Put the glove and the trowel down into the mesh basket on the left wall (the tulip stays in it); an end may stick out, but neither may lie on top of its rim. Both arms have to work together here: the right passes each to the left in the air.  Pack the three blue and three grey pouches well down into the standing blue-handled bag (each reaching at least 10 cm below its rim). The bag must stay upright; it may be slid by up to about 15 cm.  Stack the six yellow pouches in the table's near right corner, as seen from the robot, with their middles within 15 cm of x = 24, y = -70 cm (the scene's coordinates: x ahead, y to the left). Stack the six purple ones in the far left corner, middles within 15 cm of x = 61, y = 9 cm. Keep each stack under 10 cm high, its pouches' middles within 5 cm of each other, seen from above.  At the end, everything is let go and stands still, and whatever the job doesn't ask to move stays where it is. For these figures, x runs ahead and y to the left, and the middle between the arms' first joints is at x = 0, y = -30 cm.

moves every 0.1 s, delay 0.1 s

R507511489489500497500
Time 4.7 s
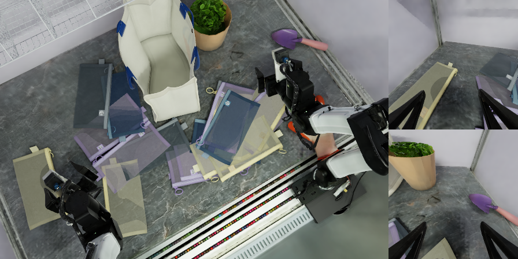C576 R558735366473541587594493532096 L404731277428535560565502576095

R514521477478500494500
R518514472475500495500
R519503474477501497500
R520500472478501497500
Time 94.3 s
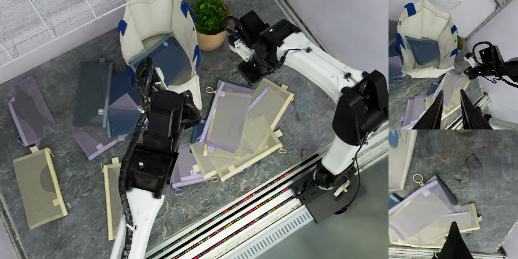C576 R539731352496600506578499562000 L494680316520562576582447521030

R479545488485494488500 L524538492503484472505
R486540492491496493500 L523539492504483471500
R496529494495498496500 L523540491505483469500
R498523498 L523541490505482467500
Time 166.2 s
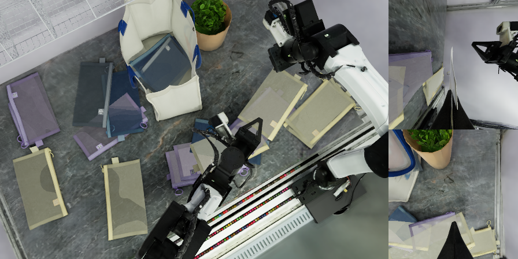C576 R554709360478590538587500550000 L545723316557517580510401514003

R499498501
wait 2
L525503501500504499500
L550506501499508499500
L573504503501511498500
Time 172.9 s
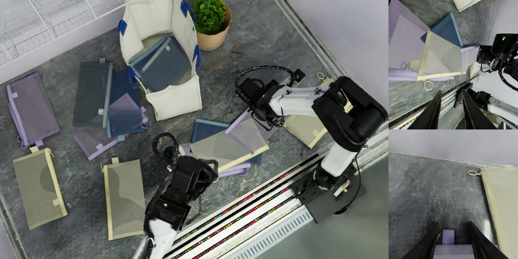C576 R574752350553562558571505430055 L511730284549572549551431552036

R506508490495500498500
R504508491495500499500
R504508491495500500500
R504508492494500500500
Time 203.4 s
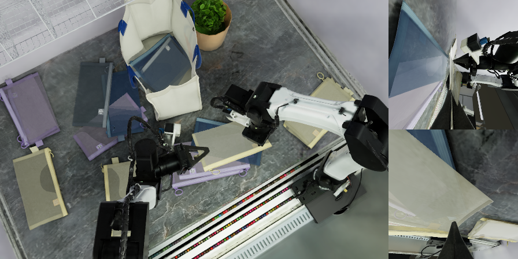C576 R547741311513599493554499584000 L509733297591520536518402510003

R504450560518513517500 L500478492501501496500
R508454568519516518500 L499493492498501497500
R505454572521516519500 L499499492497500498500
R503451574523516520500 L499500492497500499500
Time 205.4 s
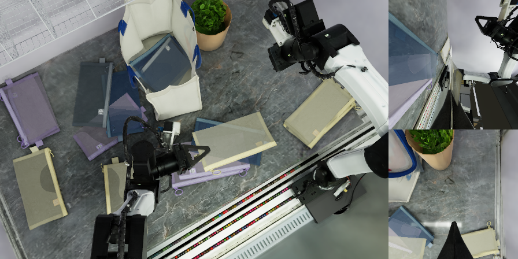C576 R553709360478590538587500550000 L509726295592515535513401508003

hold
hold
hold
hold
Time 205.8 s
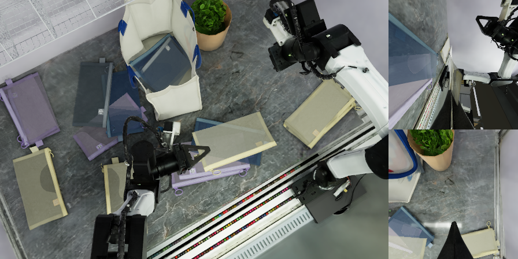C576 R553708360477589539587500550000 L509726295592515535514401508003

L519496517498491502500
L538491533497482504500
L559487538499481504500
L568482540502481502500
L565488540503480500500
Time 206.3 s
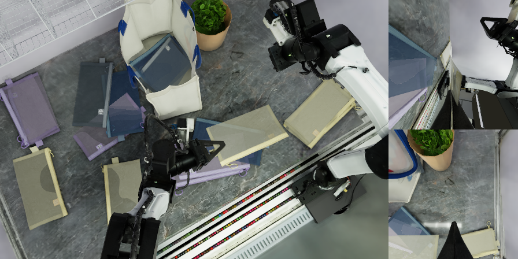C576 R553708360477589539587500550000 L523724300589521542518402511003

L563499539501480498500
L564507536499480497500
L565505535499480497500
L566496534502480495500
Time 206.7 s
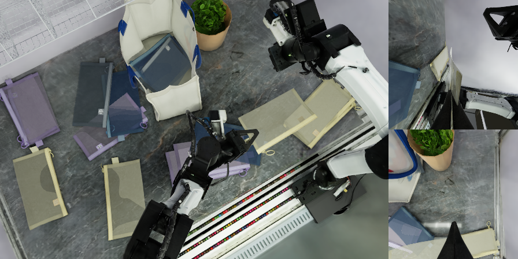C576 R553708360477589539587500550000 L546725308583521552518402511003

L567491533504481493500
L568501526503482492500
L569513519502484492500
L556530511498489498500
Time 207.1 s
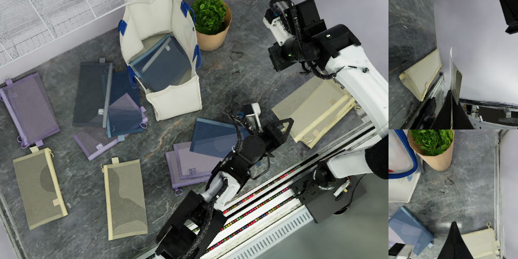C576 R553708360477589539587500550000 L571723316576514563513401507003

L542539505494493503500
L522536506493495505500
L512532507492496505500
L506529507495497503500
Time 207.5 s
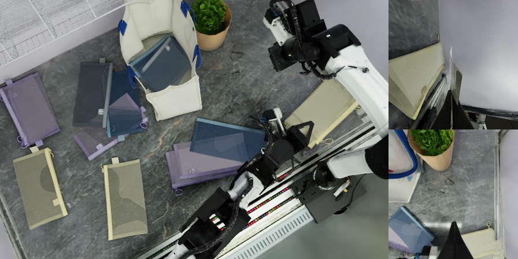C576 R553708360477589539587500550000 L585732316574517565515402510003

L504528504497498500500
L502525503497498500518
L502520501498498499518
L502508502499498498512
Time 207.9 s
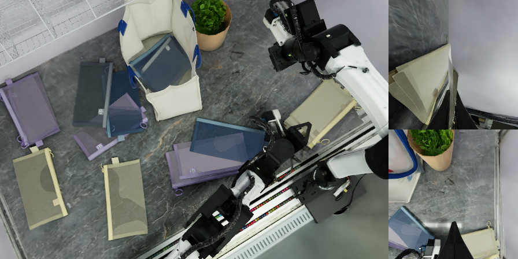C576 R553708360477589539587500550000 L585740317573522565518403513014

L503503502500498497500
L499516500492498506500
L496529496484497514500
L495529495480497518500
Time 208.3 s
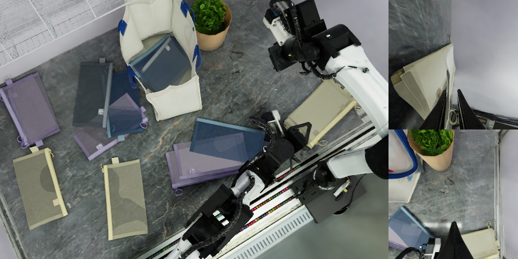C576 R553708360477589539587500550000 L585743316572527564521404516020

L495519495480497518500
L499496501486497512500
L501487503490497509500
L501487503493497505500
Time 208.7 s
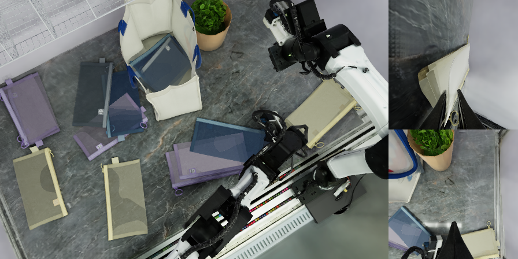C576 R553708360477589539587500550000 L585748316566547559535412530020

L500487501496497502500
L499488501498497500500
L500487501499497499500
L501487502500497499500
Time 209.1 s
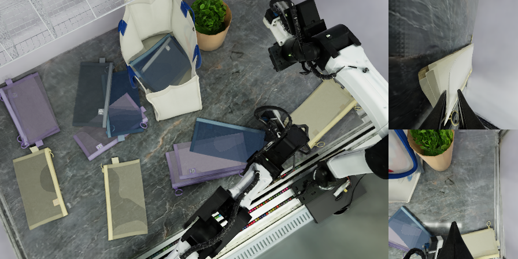C576 R553708360477589539587500550000 L585748316564552557539414534020

L501487502500497499500
L501487503500497499500
L502487503
L503489502
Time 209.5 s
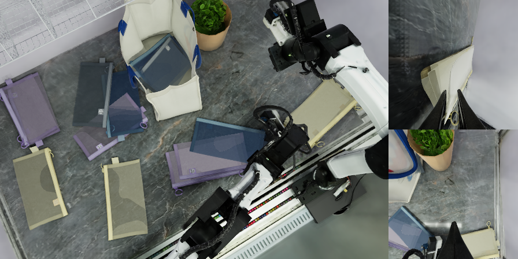C576 R553708360477589539587500550000 L584747317562553557539415536020

L503493500
L503498499
L502501498
L502501498
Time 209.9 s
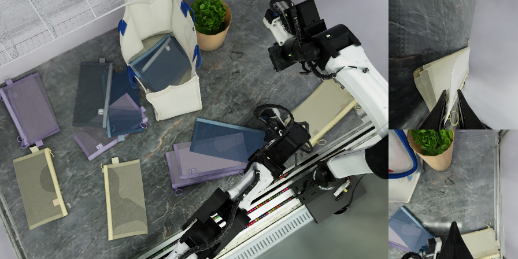C576 R553708360477589539587500550000 L584744317562552559537415536020

L502501499
hold
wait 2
L491498491501501499500
L481496482502501498500
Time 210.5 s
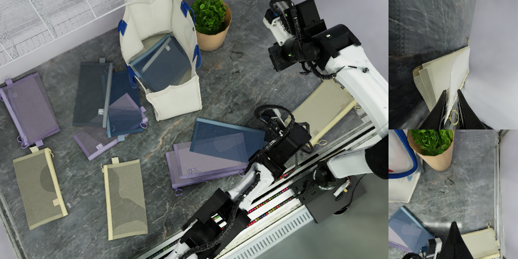C576 R553708360477589539587500550000 L584744317562552558537414536020

L472489472500503500500
L471480470498505502500
R482495486503498501507 L462475471497508503506
R464490472506496502507 L449480469494512505506
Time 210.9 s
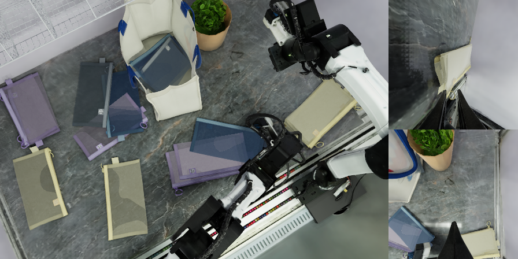C576 R553708360478589539586500550000 L577740308563553557539415536021

R449487457508492504508 L435495465491513508500
R447483454510491506505 L426507465488513510500
R450484456510491507505 L426515460487513510500
R449487457510490507500 L429516454486514509500
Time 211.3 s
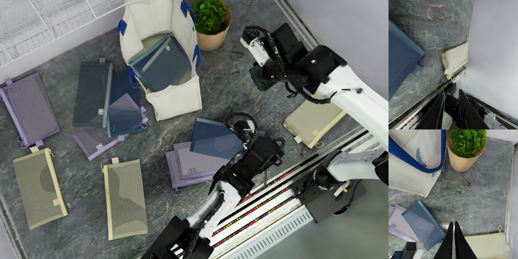C576 R537705344469586540578499563007 L558731300566557549544418537025

R446491458509489507506 L432516451486515508500
R443494459508488507500 L432516450486514507500
R439497461507487507506 L431516450486513505506
R436502463507486506500 L431517448485512504506
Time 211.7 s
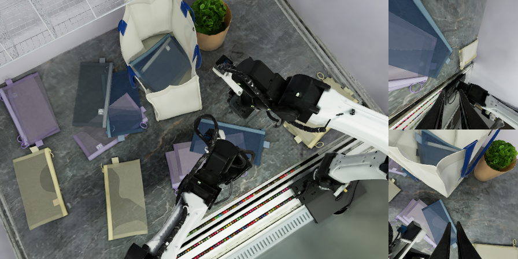C576 R519702327457581539565498576013 L536729290567564538551424540027

R432510465505486505506 L432516447485510502500
R429510466505486506500 L434514445485509501500
R427509469504486508506 L436513444486506500500
R426510469503485509500 L438512443486505499500
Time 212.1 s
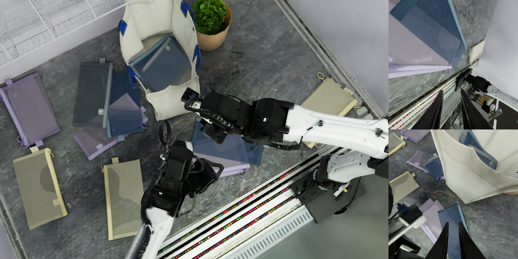C576 R500708312450581532549495587020 L513729280566568531553428544031

R426514471502485509505 L440513441487502498500
R425517470501484508500 L443513439488500497500
R425520469500483508500 L446513437489498497506
R425522468500483509500 L450511437491496496506
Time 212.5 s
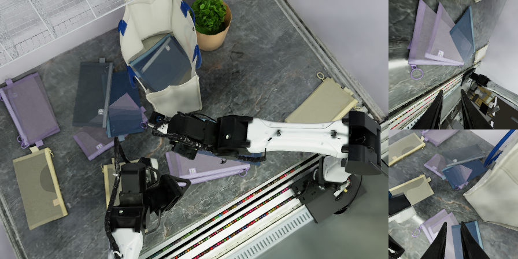C576 R480717302444579525536496593026 L491728269564570533550430550032

R426524468499483510500 L455510439493494496500
R426525469499483510500 L460509440494493496500
R425524469499483511500 L466508444496493497500
R425524469499483511500 L471507447497493497500
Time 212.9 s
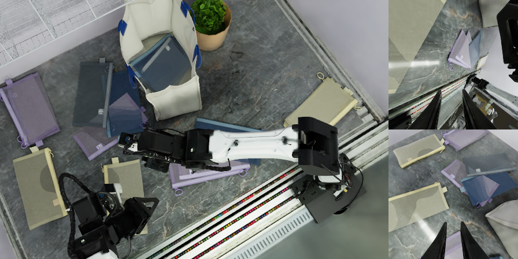C576 R459727293438577515521498598026 L469729256555572543544432558036

R427524466500484512500 L476505450499494498500
R429525465500484513500 L479505452500494498500
R432528462500484513500 L481503453501494498500
R434531461500485513500 L483501455501494497500
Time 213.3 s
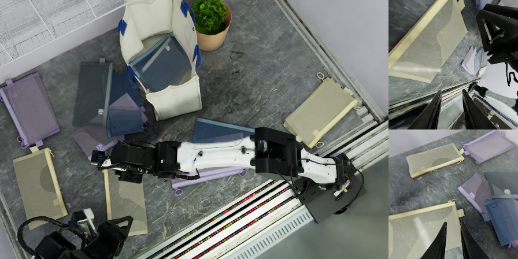C576 R438737284430571505507500600026 L453729244541574554538433564036

R449528469500488511500 L477498453503490498500
R464525476500491509500 L470494452506486501500
R481520486500495506500 L484494467506492500500
R486514493500497506500 L503495485506501497500
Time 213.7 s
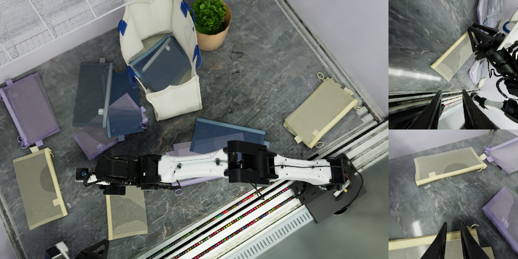C576 R425748276426567498498500600026 L438730229523575562528434570036

R491515495500498505500 L518496500505507493500
R494520495500498503500 L519495503504504491500
R496521495500498502500 L517496503504502490500
R498521495 L516495503503501490500
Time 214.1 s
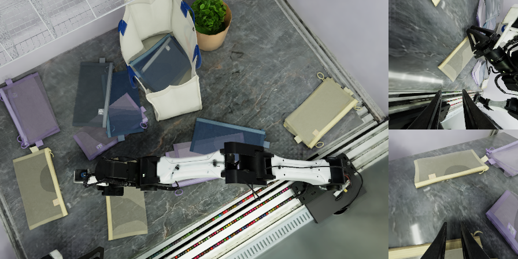C576 R423749276423564498497500600026 L437730226522575562533434568036

R499519495 L515496503503500490500
R499516495 L512496502502500492500
R499516495 L508497502502499494500
R499516495 L505498502502499496500
